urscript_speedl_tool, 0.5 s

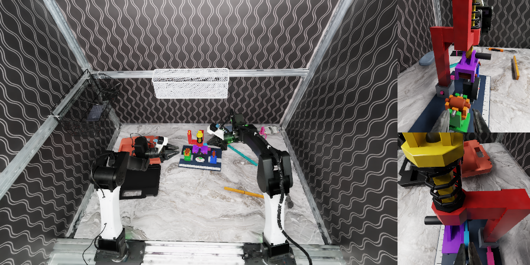R 39 707 545, -87 48 10, 13 1 99, 5. L -139 751 531, 99 6 16, 16 -1 -99, 28. Camera 870, -2 75 66, 100 3 0

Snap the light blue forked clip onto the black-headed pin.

speedl(in_tool([0.001, 0.002, 0.004, 0.00, 0.00, 0.00]), a=5) # right
rq_move(255) # right
speedl(in_tool([0.000, 0.000, 0.000, 0.00, 0.00, 0.00]), a=5) # left
rq_move(179) # left
